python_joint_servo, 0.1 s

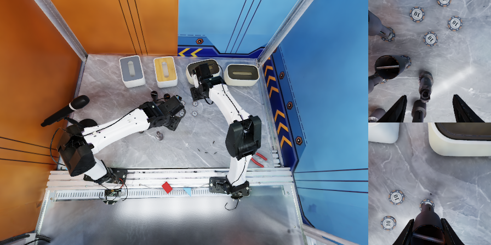R joints 24 121 102 -49 0 0, 452 -107 99, 34 14 -93, 40 -92 0, 36. L joints -48 102 80 -48 -6 -23, 283 14 118, 31 -19 -93, -42 -90 4, 61. Camera 15 -35 849, 34 -2 -94, 9 -99 5
right.servo_j([0.423, 2.120, 1.775, -0.864, -0.005, 0.005])
right.gripper.move(0.036)
left.servo_j([-0.839, 1.781, 1.396, -0.831, -0.096, -0.394])
left.gripper.move(0.061)

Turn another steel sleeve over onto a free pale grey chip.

right.servo_j([0.425, 2.130, 1.796, -0.929, -0.005, 0.006])
right.gripper.move(0.024)
left.servo_j([-0.840, 1.798, 1.400, -0.848, -0.132, -0.390])
left.gripper.move(0.062)
